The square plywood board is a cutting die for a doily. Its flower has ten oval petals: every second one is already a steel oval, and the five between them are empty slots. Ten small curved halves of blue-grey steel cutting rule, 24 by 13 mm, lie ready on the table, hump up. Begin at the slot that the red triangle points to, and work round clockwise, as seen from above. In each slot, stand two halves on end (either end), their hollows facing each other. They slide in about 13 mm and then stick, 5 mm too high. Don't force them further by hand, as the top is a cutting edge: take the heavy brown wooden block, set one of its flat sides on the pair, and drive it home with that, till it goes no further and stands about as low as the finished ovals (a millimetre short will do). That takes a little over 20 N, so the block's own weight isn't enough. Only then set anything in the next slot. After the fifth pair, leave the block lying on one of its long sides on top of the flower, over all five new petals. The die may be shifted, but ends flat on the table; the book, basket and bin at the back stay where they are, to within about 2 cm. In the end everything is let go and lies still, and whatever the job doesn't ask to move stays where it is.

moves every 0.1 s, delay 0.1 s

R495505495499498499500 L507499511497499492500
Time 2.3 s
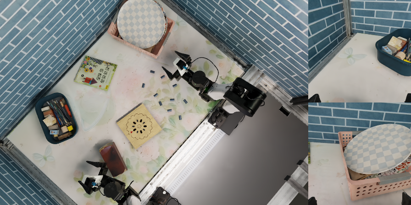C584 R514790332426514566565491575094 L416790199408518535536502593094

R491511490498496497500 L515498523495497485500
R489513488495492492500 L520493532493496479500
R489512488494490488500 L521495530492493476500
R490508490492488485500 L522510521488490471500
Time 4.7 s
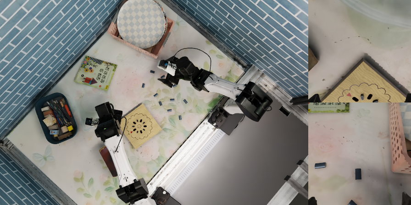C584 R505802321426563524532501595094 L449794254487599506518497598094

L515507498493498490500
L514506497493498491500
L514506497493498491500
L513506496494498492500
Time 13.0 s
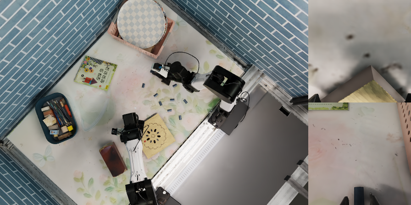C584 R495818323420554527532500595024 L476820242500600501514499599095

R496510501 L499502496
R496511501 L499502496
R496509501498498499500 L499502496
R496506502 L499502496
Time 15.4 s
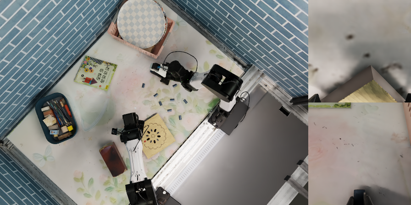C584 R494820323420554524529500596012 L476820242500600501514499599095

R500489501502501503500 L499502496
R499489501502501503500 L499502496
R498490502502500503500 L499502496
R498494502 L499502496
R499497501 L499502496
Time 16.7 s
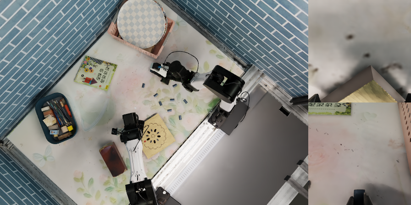C584 R494817323418552526530499596012 L476820242500600500515500599095

R499475482485503500500 L482468501499505501500
R498481471480501498500 L482457511504509502500
R497495469479500495500 L482459519508509503500
R497506464477499491500 L479454526513512505500
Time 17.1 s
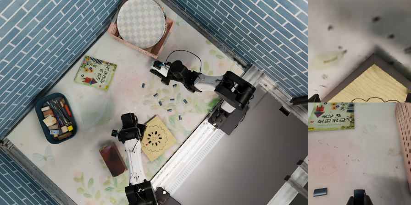C584 R493807320417550523532509594012 L477813234506599486525512596095

R498510462475500489500 L477449531517514506500
R499507468479500490500 L476454533518511507500
R499504466479500489500 L467458524520513507500
R499504464478501487500 L458463513520516507500
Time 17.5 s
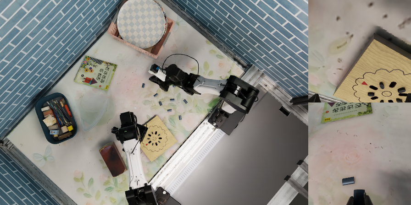C584 R493808310421560512532524591012 L478803233507598482542513590095

R498503470482500489500 L459471514520511508500
R499503468481501488500 L455478510520513508500
R502505467480502486500 L454484507519516508500
R501503470483501488500 L457488510519514509500
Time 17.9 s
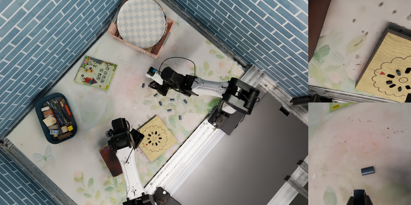C584 R491808302427568501535536586012 L473797226509598483556509582095

R500502467483501486500 L451486508520514510500
R502504466482502484500 L449485507521517511500
R502504470484502485500 L452486512521514511500
R503507468484502483500 L448486509520515512500
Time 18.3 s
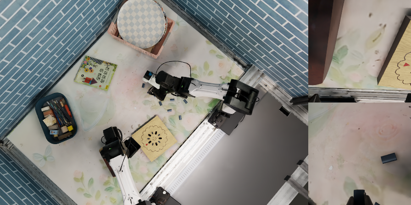C584 R490807293434574492539544581012 L467796217512598483570504571095

R505512466483502479500 L446487506520518512500
R506512470485502481500 L449488508519515513500
R506511467485502479500 L446487504519516514500
R508511466485503477500 L444487502519518514500
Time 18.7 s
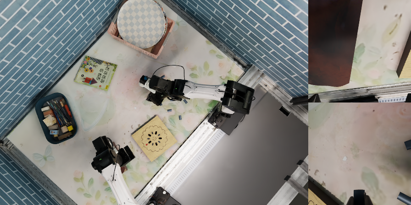C584 R489807285443580483546549574012 L461795209514598485581497558095

R506510470487503479500 L447488505518515515500
R507509467487503477500 L452489513517508516500
R510510464487504474500 L460490522515504517500
R509509459487505471500 L463491526515500517500
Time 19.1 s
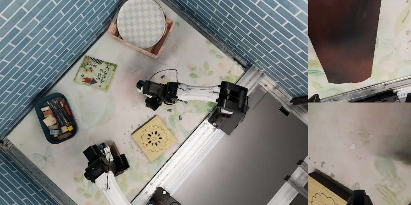C584 R488808276456586475555548568012 L455794203515598487589492545095

R511510456487505469500 L463491526515498518500
R514510456489506466500 L463491526515496518500
R516510457490507465500 L463491526515495518500
R517509457493508464500 L465492527514496517500
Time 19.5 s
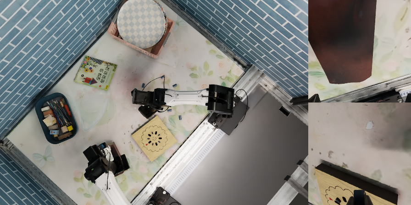C584 R485808264474591466567542562012 L455793203514598487590492542095

R519508457494508463500 L468494526513496515500
R520508458496508463500 L472496525512496513500
R522508461498508464500 L477499521510497510500
R524508471499507469500 L483499518509498508500
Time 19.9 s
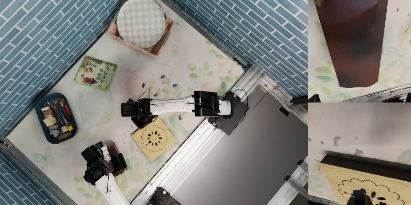C584 R482809251494592462578528556012 L451792205506600493590497544095

R525506476500505474500 L487500515507499506500
R524505480501503479500 L491500512505500504500
R520504482501501483500 L494500508504500502500
R518505482501500485500 L497500505
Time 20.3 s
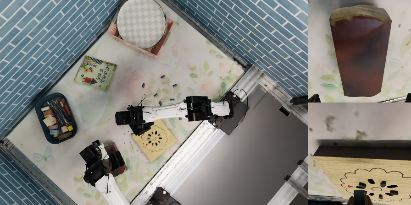C584 R484809244507592462583516553012 L447792209501600498589500545095

R517506485501500486500 L499501502
R516507487501500487500
R515507489501500488500
R515507489501499488500 L501501499
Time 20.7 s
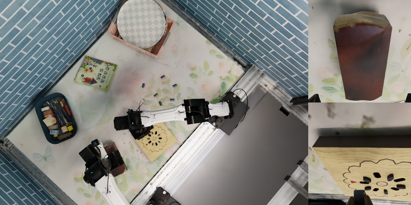C584 R484809240511592462584513554012 L446792210500600500589500545095

R515507488501499488500 L501501499
R515507491502499488500 L502501499
R516507493502500489500
R516507496501500489500
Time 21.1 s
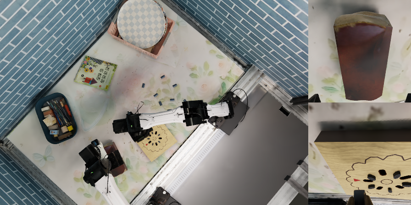C584 R484809237513592462583511554012 L446792210500600500589500545095

R516507498501500490500
R515507499501500490500
R515507499501500490500
R514506498501500491500
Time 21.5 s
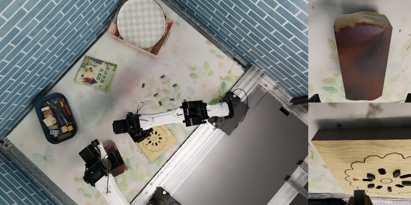C584 R485810237514591462583509554012 L446792210500600500589500545095

R511503498501500493500
R507500499501500496500
R503498500
hold
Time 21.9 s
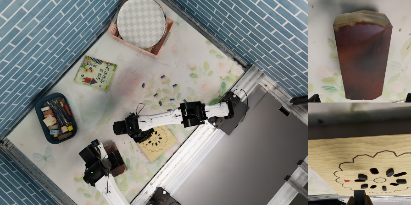C584 R488811236521591463584503554012 L446792209500600500589500545095

hold
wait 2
R501500497500498501500
R502501494500496501500
R504501492500495501500
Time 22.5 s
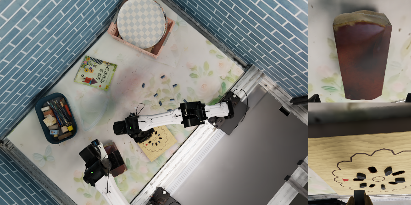C584 R488811236521591463584502555012 L447792210500600500589500545095

R505502490500494501500
R505502491500494500500
R505502492500494501500
R504502494500494500500
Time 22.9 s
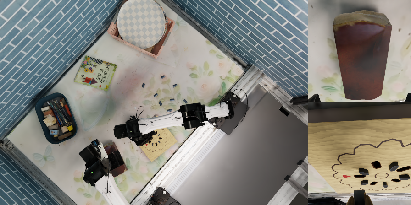C584 R489811233523590464582502558012 L447792210500600500589500545095

R502502497500495500500
R501502499500496500500
R501503501
R502502501
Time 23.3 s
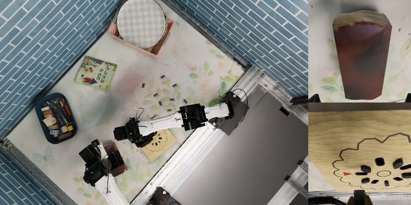C584 R490811231524590464580503560012 L447792210500600500589500545095

R502502501
R501503501
R501503501
R501502501
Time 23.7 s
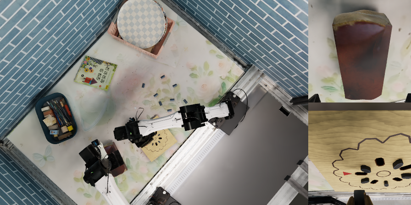C584 R490811231524590464579503561012 L447792209500600500589500545095

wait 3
R501504500
R501507500501500499500
R501510500501501498500
R500512499501501497500
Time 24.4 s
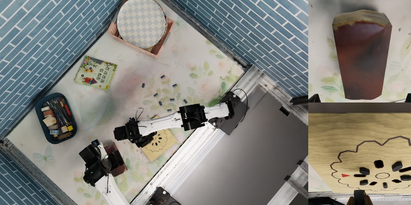C584 R490812232525590465579502562012 L447792209500600500589500545095

R500512499
R499509498
R498504498
R497501498
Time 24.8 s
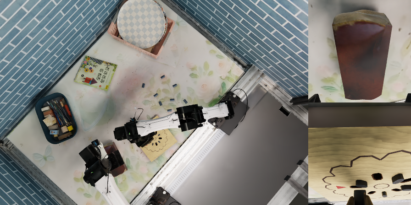C584 R491815232528590466579499562012 L447792209500600500589500545095

R497501498
R497501498
R497501498
R497501498
R497501499
R498500499
hold
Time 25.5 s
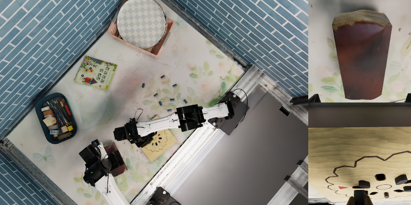C584 R490815231527590466579500562012 L447792209500600500589500545095

hold
hold
R500501500500500499500
R501502500
